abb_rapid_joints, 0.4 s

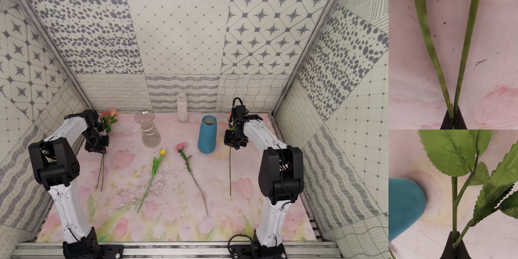R joints 6 115 94 -54 -4 17, 442 -246 86, 24 10 -97, -18 -97 -15, 4. L joints 12 131 110 -69 -1 0, 431 402 34, -1 0 -100, 21 -98 0, 4. Camera -46 -60 800, 63 0 -77, 0 -100 1
T_ROB_R: MoveAbsJ [6.1,115.4,94.4,-53.9,-4.2,17.0], vmax, fine, tool0;
T_ROB_R: g_MoveTo 3.8;
T_ROB_L: MoveAbsJ [12.4,131.1,109.6,-68.6,-0.7,0.1], vmax, fine, tool0;
T_ROB_L: g_MoveTo 4.0;

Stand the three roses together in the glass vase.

T_ROB_R: MoveAbsJ [5.8,115.8,94.5,-54.2,-4.5,16.9], vmax, fine, tool0;
T_ROB_R: g_MoveTo 0.0;
T_ROB_L: MoveAbsJ [12.6,130.0,114.7,-75.1,-0.8,0.2], vmax, fine, tool0;
T_ROB_L: g_MoveTo 0.0;
